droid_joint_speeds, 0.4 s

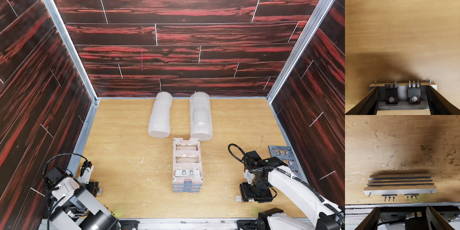R joints 15 64 36 -72 -2 14, 100 -272 55, -19 -1 -98, -1 -100 1, 62. L joints 53 70 30 -39 15 53, 157 437 24, 32 -2 -95, -4 -100 1, 61. Camera -111 57 890, 63 0 -78, 0 -100 -1

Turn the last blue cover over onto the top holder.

[0.02, 0.14, -0.11, 0.23, 0.00, -0.02, 0.30, 0.00, 0.00, 0.00, 0.00, 0.00, 0.00, 0.31]
